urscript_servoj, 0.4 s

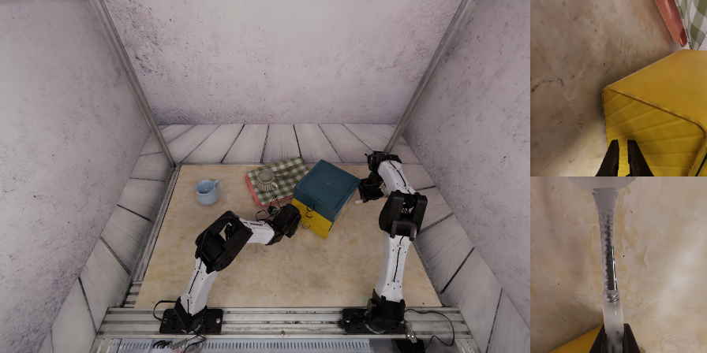R joints -9 137 126 -78 0 66, 458 -389 80, 1 -1 -100, -97 -24 0, 13. L joints -48 122 68 15 -5 -96, 379 -82 38, 60 -51 -62, 48 -40 78, 6. Camera -129 57 903, 66 0 -75, 0 -100 0
servoj([-0.1610, 2.3826, 2.1928, -1.3691, 0.0038, 1.1446]) # right
rq_move(219) # right
servoj([-0.8323, 2.1338, 1.1844, 0.2674, -0.0873, -1.6673]) # left
rq_move(239) # left

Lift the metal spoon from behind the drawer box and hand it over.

servoj([-0.1728, 2.4223, 2.3179, -1.4612, -0.0104, 1.1225]) # right
rq_move(255) # right
rq_move(238) # left
